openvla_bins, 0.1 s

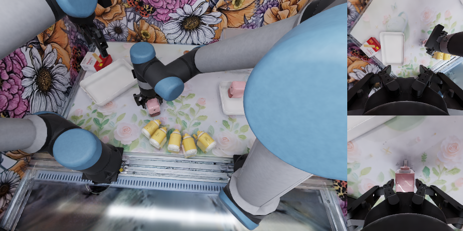R -96 -53 733, -1 47 88, 94 -30 17, 64. L -265 -234 559, -3 48 88, 70 63 -32, 85. Camera 689, 0 -47 -88

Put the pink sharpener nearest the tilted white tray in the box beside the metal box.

128 128 128 128 128 128 73 128 128 128 128 128 128 255
